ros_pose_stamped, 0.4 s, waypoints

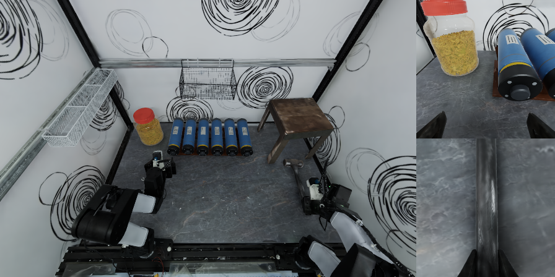R 214 -384 26, 50 -3 -86, -2 -100 2, 25. L 355 306 102, 96 15 -23, 14 -99 -4, 93. Camera -74 57 798, 64 3 -77, 5 -100 0
right_pose: {position: {x: 0.2141, y: -0.3836, z: 0.0263}, orientation: {x: 0.965, y: -0.008, z: 0.261, w: 0.012}}
right_gripper: {position: 0.0250}
left_pose: {position: {x: 0.3546, y: 0.3059, z: 0.1017}, orientation: {x: -0.784, y: -0.043, z: -0.616, w: 0.060}}
left_gripper: {position: 0.0930}

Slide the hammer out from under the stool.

right_pose: {position: {x: 0.1773, y: -0.3765, z: 0.0226}, orientation: {x: 0.968, y: -0.002, z: 0.252, w: 0.000}}
right_gripper: {position: 0.0598}
